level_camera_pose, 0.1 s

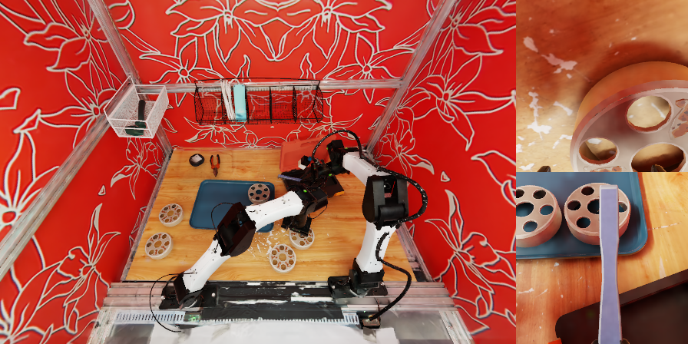R 182 733 555, -75 65 8, 11 0 99, 12. L 131 817 357, -2 100 -1, 93 1 -37, 59. Camera 865, -2 77 64, 100 2 0
R546683389425565508511500599012 L533704339498600499593501463059

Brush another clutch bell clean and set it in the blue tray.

R546683389425565508511500599000 L533705340500600500593500463060
